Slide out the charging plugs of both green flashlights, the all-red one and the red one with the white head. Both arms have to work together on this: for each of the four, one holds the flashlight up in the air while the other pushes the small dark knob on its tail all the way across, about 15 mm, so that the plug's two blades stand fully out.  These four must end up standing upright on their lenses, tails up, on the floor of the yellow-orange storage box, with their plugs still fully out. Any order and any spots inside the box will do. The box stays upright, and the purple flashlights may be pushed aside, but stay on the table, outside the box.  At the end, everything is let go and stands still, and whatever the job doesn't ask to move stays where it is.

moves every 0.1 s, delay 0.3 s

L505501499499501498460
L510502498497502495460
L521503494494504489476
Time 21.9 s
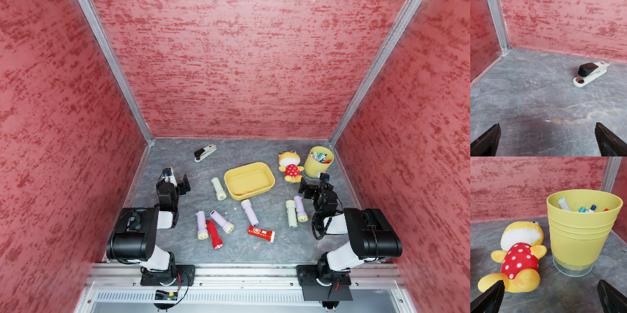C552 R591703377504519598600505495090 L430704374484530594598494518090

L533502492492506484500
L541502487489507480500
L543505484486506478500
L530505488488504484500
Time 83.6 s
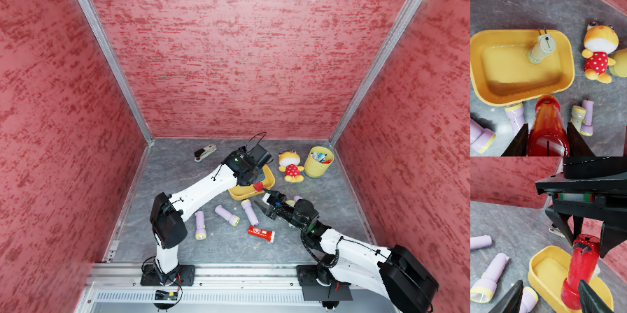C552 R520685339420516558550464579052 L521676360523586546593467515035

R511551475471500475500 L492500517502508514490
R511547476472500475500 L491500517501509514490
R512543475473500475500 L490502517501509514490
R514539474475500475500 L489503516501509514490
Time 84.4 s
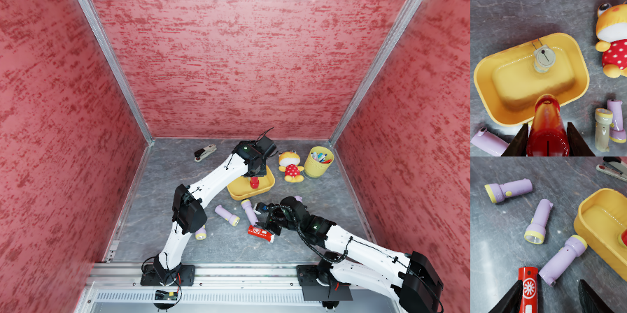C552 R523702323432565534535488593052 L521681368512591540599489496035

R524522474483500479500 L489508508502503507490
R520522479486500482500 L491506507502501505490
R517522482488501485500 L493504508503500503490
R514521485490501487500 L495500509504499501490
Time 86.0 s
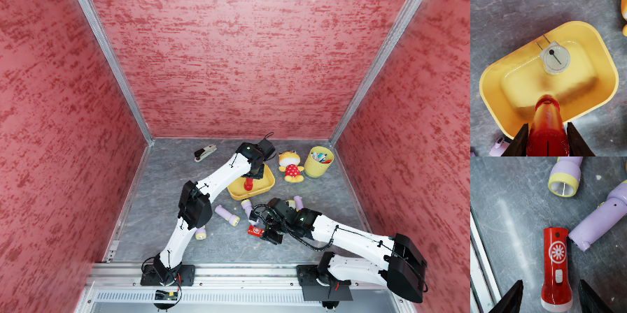C552 R529713311456589511532504595052 L518690371502593536599503486035

R505504496 L501492500
R503503498 L501495499
R502502498 L500496499
L500498499
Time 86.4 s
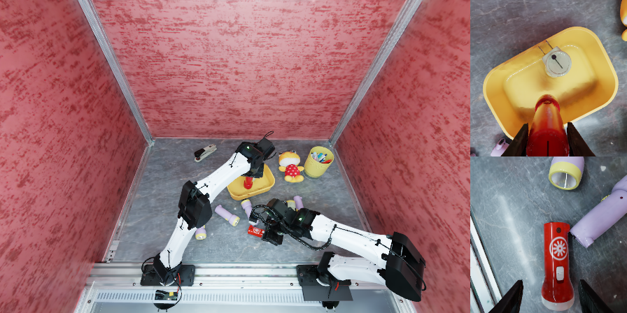C552 R530715311459591510532504595052 L518689372502593538599503486035

hold
hold
hold
hold
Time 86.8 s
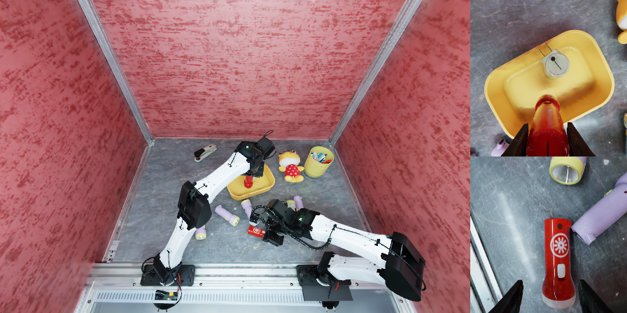C552 R531715310461591509532505595052 L518687373503592539599502486035

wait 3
R500500502 L500505499
R500502503 L499508499
R501506505500499501500 L498517499
R501511506500498501500 L497526500
R497517508500497501500 L499529502
R492521508500497502500 L501528505
R486524508501497503500 L503522506502500497490
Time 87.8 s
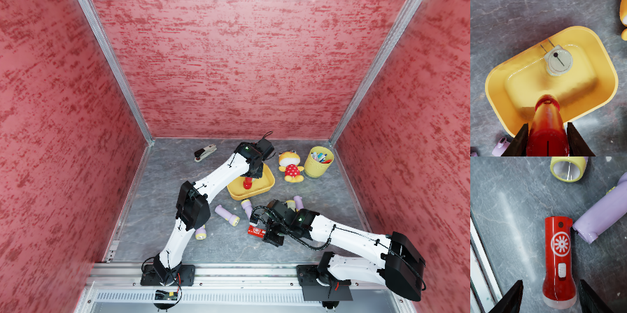C552 R532717310461592508532505595052 L517689371502593538599503486035

R483526508501497504500 L504517506502500497490
R482521508502498505500 L504512505502500497490
R482517509502498505500 L504511504
R483509508502499505500 L502511503
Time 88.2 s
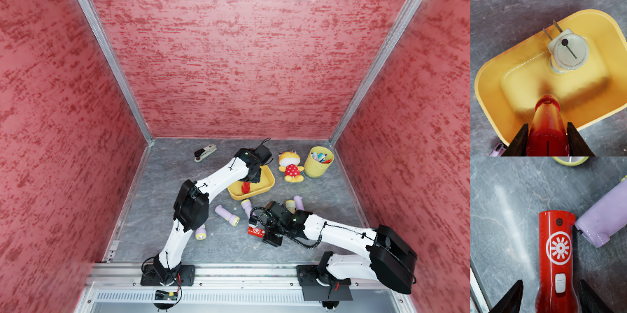C552 R532725311464593507531505595052 L516697371501593537599504486035

R485505506502499505500 L502510502
R489501505502499504495 L502508502
R493501503501499503495 L501508501
R496501503500500502460 L500508500499500500514
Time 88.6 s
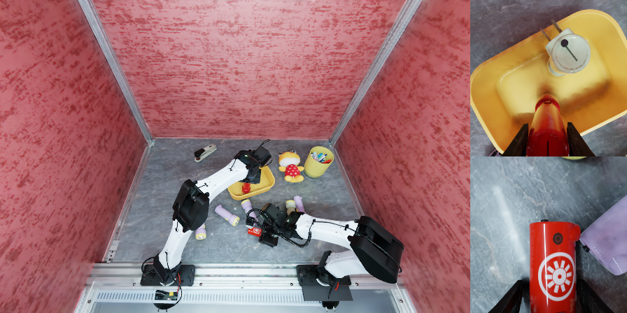C552 R529731313463593507530505595052 L516699372503592538599503487035

R497501502499500502460 L500508500499500500513
R497501501499500502464 L500507500499500500512
R497501501499499502464 L500507500
R497501500499499502464 L500507500
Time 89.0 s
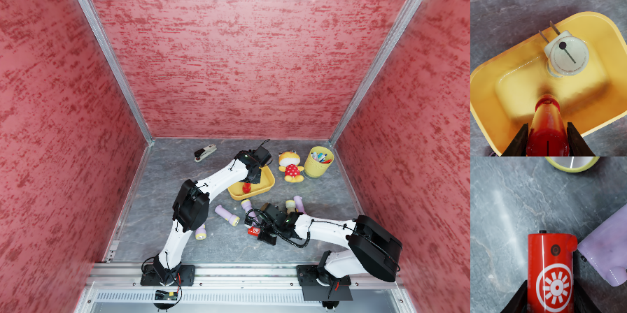C552 R528731314461592509530504595037 L517700372503592539599502487041

R497501500 L499507499
R497501500 L499506499
R497501500 L500505499
R497494500 L500498497
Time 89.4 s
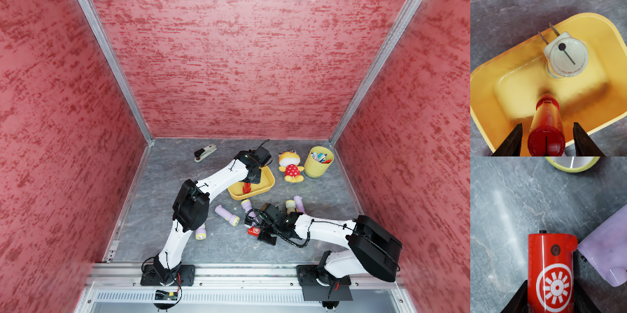C552 R528731314461592509530504595037 L517700372503592539599502487047

R497488500 L500493495
R498471500 L499480490
R498454501 L498468485
R501440507500497504490 L501457478500504497500
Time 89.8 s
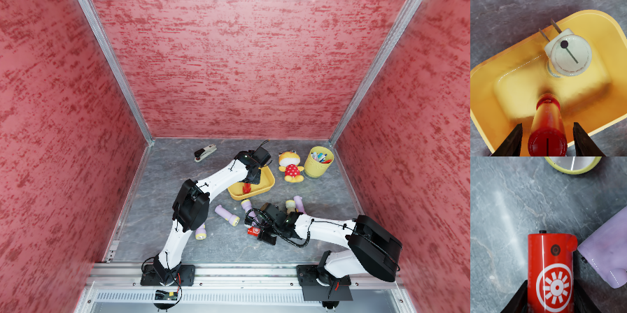C552 R527731314460591508530505595037 L517701372503592539599502487047

R507435511499495506490 L503451475501506495500
R518444511497492507490 L507457469501511492500
R523452507496489508490 L509467467501515491500
R520462501497488508490 L509482471500515493500
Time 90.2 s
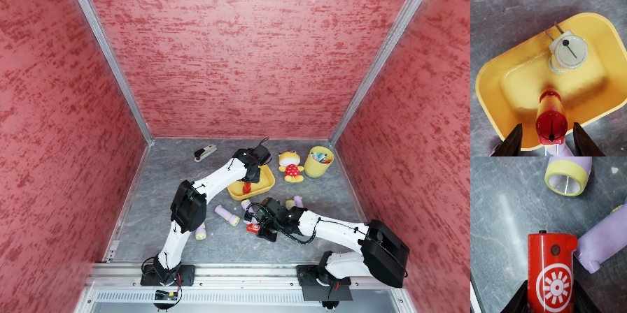C552 R526720315457590507529506596037 L515694370504592538599501486047

R517460499499486511490 L512486473501517492476
R515455499501485514490 L516485474502519490476
R512456500503488514490 L515486476502518491487
R508457498504486515490 L516479474504520489500
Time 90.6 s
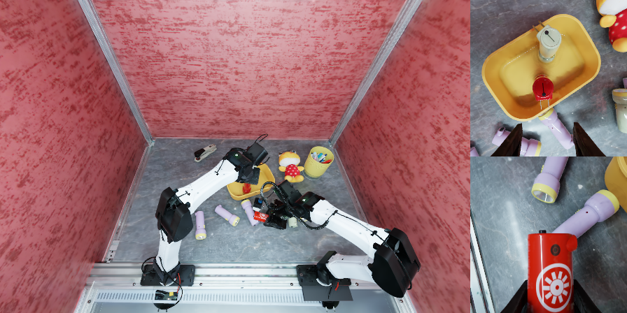C552 R533708321450587502524511596037 L515683361517591539597492476041

R505459494504484516490 L517476471506522487500
R500466493503482518490 L515478465507524486500
R496472493502481518490 L515476463508525485500
R490479491501480518490 L515475463510526484500
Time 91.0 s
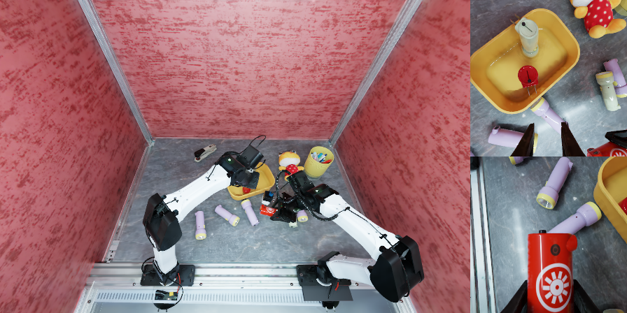C552 R537698324440580499515512598037 L516679354530588536591485462023

R488481492501480519490 L515476463511526484500
R489478495503482521490 L513478463511526484500
R489476497504484522490 L513479464512525484500
R491477497503488518490 L513483475509520488500
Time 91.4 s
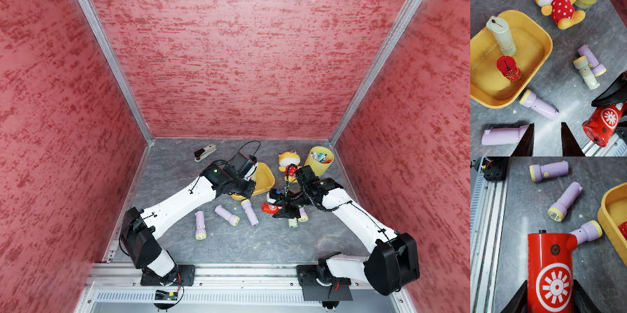C552 R537694324430570490498512599037 L515674343548581533579477443023

R492477497503491516490 L513485477509518489500
R494477498503493515490 L513487479509516490500
R495478499502494514490 L510491477508516491500
R496480499501495512490 L509489481507514492500
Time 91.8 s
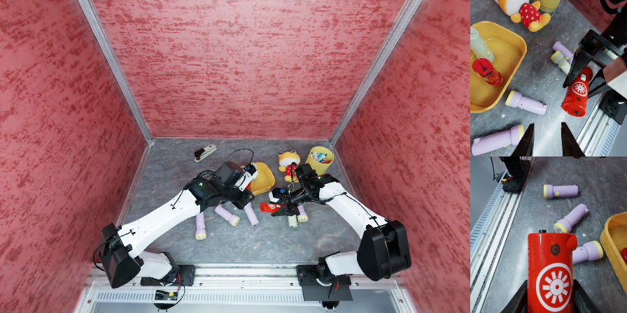C552 R535692325421559482483508598037 L514670333564571529563474427023

R496481498501496511490 L513489485507512492500
R497482497501497509490 L514494488506511493500
R498482497500498508490 L515498488505510494500
R498484497499498507490 L514497490505509494500
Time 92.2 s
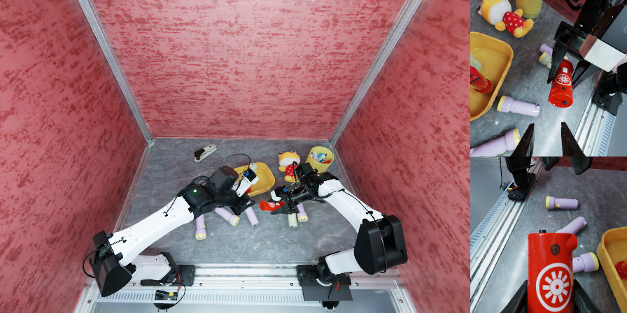C552 R534690326417551479477502597037 L514669328571566526553474419023

R499485497498499506490 L515496493504507495500
R499486497498499505490 L515496495504505495500
R499486497498500504490 L515496497503505496500
R499486497498500503490 L513498497502504497500
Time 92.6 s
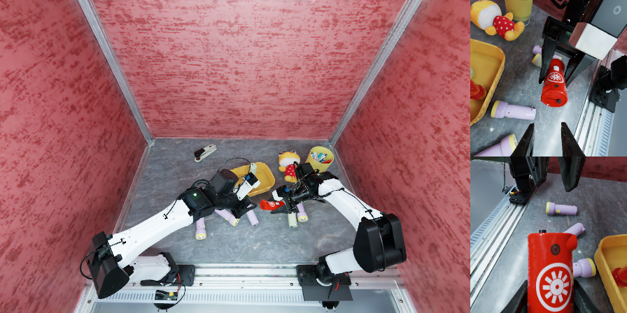C552 R534689326415547478475499597037 L516670326574563523547475415023

R499486497497500503490 L510498498502503498500
R499488497498500502490 L510499497501503498500
R500493497 L509500497501503499500
R500497497 L509500498501503499500
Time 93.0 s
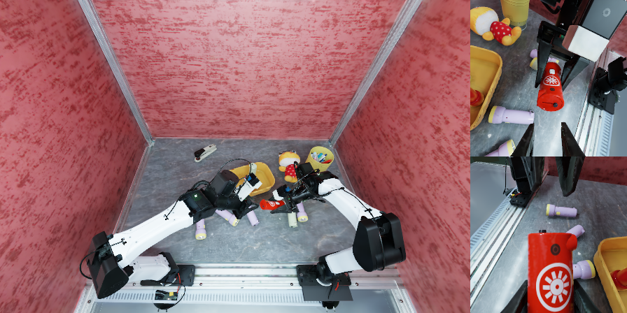C552 R533687326414546478474498597037 L518669325576561523545476414023

R500498498 L507501498
L505500499
L503499499
L502498499
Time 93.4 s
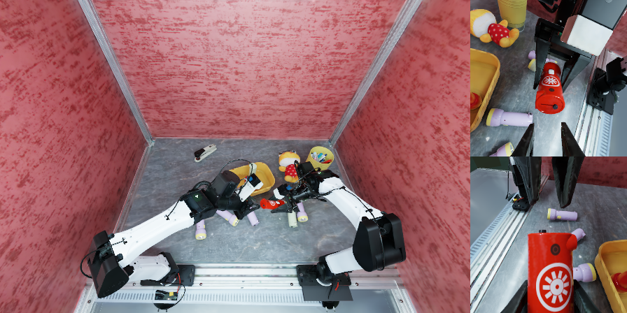C552 R533685326413544477474500597037 L519669325577560522544476413023

hold
hold
hold
hold
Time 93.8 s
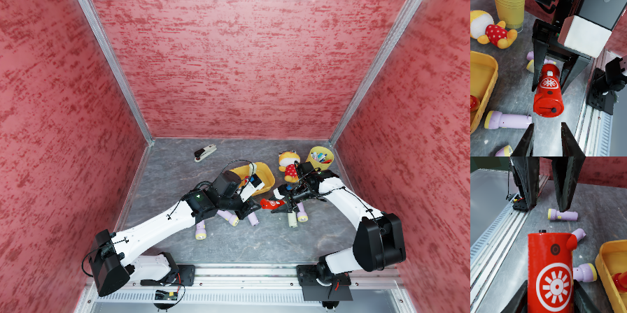C552 R533685325413544477474501597037 L520670325577559522543476413023

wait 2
L501499499502503500500
L502499497503505500500
L503499495504508501500
L503499495504509501500
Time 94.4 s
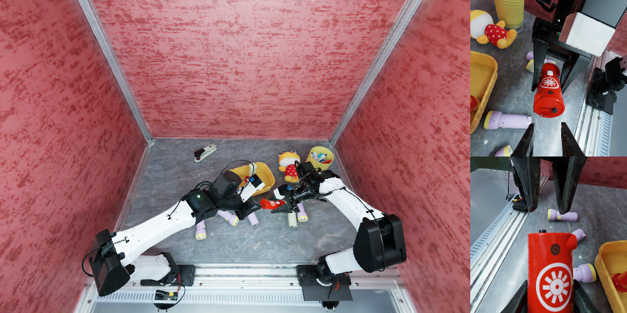C552 R533685325413544477474500597037 L520670325578559521542476413023

L506501497504508501500
L508503499504507501500
L507503500503505500500
L507501501502503499500
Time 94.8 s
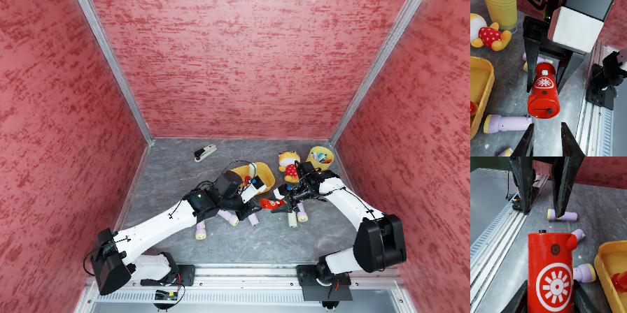C552 R533685325413544477474499597037 L521670324578559518536480409023

L507498501502502498500
L507499502
L508501502
L507502502
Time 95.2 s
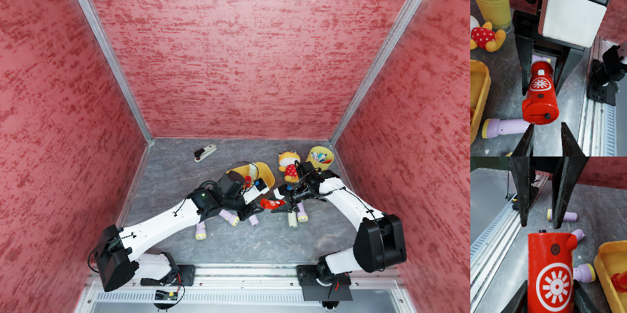C552 R533685326413544477474499597037 L523672324578560515532482407023

L508502502
L507501502
L506500501
R499498499 L505500500
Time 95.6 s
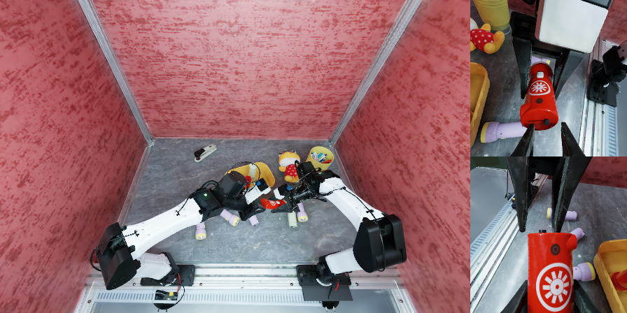C552 R534685326413545478475499597037 L524673324579560515531482407023

R499498499 L505499500
R499498499 L505499500
R499498499 L505499500
R499498499 L504499500
R498498499 L504499500
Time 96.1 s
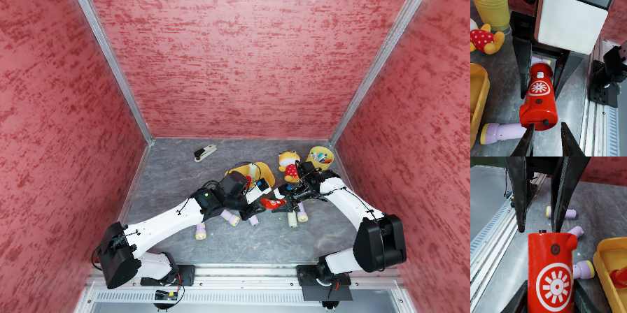C552 R534686326414546478475500597037 L524673325579560515531482407023

R498498499 L504499500
R498498499 L504499500500500499486
R498498499 L504499500500500499486
R498498499 L504500499500501499493
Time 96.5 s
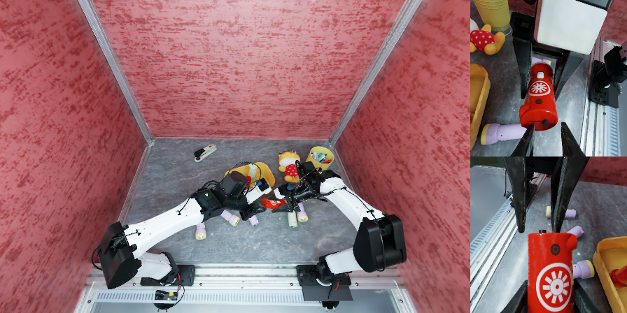C552 R534686326414546478476500597037 L525673325579560516532483407023

R498498499 L503500498
R498498499 L503500498
R498498499 L503500498
R498497497499499502490 L499500505503494502500
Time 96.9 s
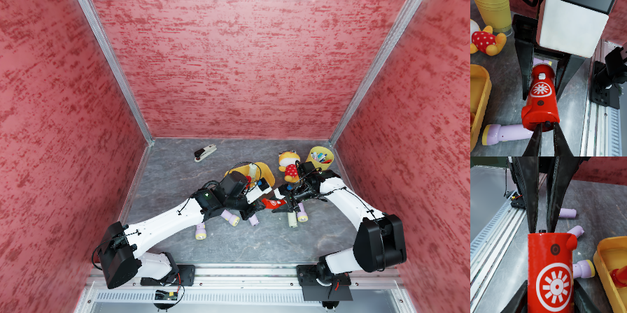C552 R534686326414546478476500597037 L525673325579559516532483407009

R498497495498499502490 L495501511507488504500
R497496492497498503490 L491502521508485505500
R497496489496497503490 L486504530507484505500
R497495486495497503490 L482505537507484505500
R497495483494496503490 L478506544507482506500
R497494482494496503490 L475506548508481506500
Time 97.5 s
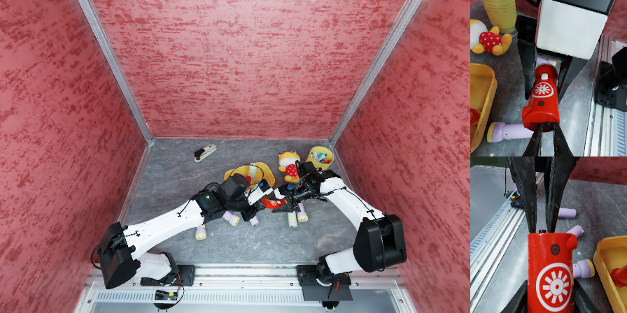C552 R534686326414546478476500597037 L525673325576560522536488408009

R497494480493496503490 L472506552509479507500
R497495481493496503490 L475506546508481507500
R498495481493496502490 L477505540507483506500
R498495481493496502490 L477505539507482506500
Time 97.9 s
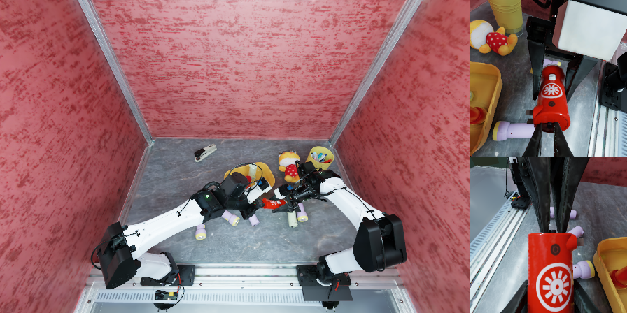C552 R534685326414545478475500597037 L524673328576560525539489409009

R498495481493496502490 L477505539507482506500
R498495481493496502490 L475504539507482506500
R498495481493496502490 L474503539507482506500
R498496484494497502490 L476501533506485506500
R498496486495497502490 L477499527505487505500
R498497489496498502490 L479497520503491503500
R498498493497499501490 L482496512502494502500
R499499497498499501490 L489495500498500500513
R500501500499500500490 L495495491496504499513
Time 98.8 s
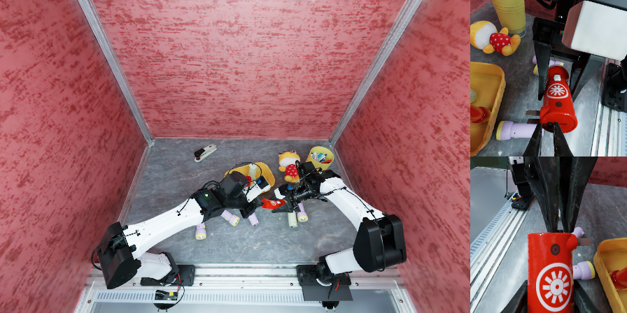C552 R534685326413545478475500597037 L524673329575560526539490409009

R501502502 L497495489496505499507
R501502502 L497495490478491494533
R501503502 L495497492460476490533
R502503503 L494498495445463487517
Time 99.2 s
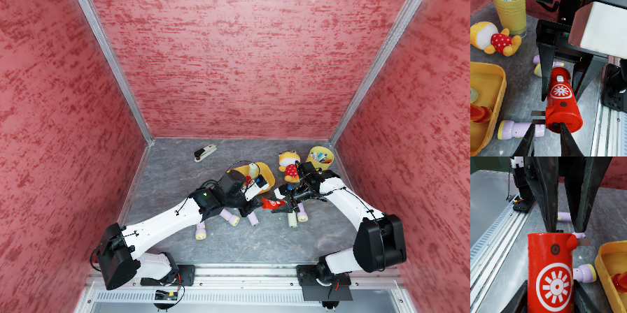C552 R533684325413543477474500597037 L523672329576560525539489409021

R502504503 L494499496437456486500
R504507503500501496490 L493499498434453485500
R504508502500501496490 L493499499432451485500
R504508502500501496490 L494500497451457488500
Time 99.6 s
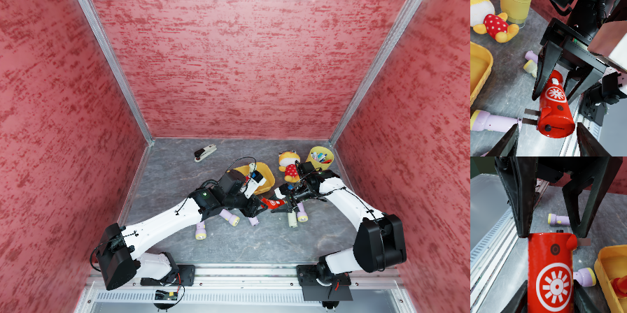C552 R533683325412541476474499597037 L524671327578559520552456427054

R504508502500501496490 L496500495470462493500
R503508501500501496490 L497500494487467497500
R502507501500501497490 L494500499496467499500
R502505500 L490500506500466500500
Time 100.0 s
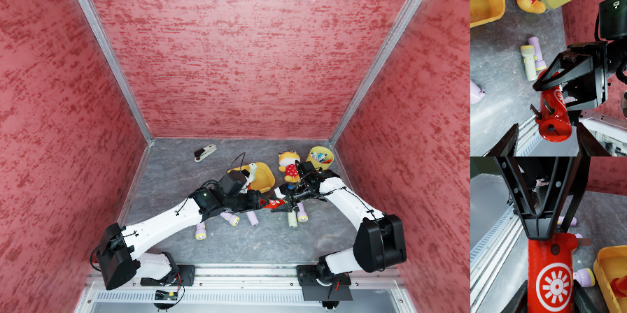C552 R533683325412541477474499597037 L526670325578560519562423487054

R501504499 L489500510502466501500
R501503498 L488501510504466501500
R501502498 L488501510505466502500
L488503516505467502500
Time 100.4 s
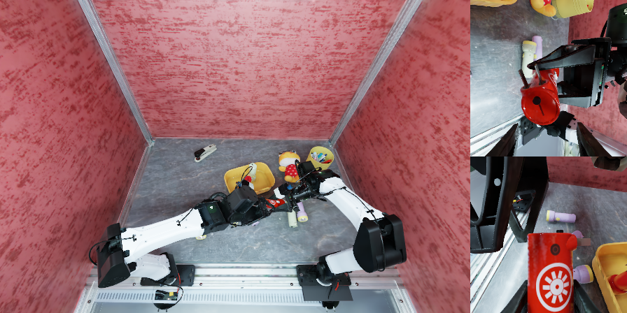C552 R533684326413543478474498597037 L530670319573560532562422506054

L487504522504469503500
L484502525504472502500
L484501523504473503500
L484502520505473504500
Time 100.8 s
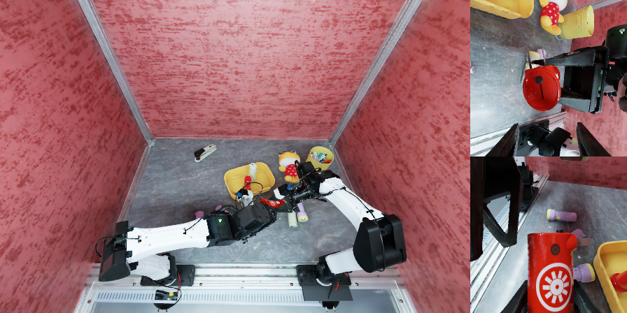C552 R533685326413544477474499597037 L533671317563559550559422518054

L485502517504477504500
L482503515503483504500
L479501513503488504500
L481499511502491504500
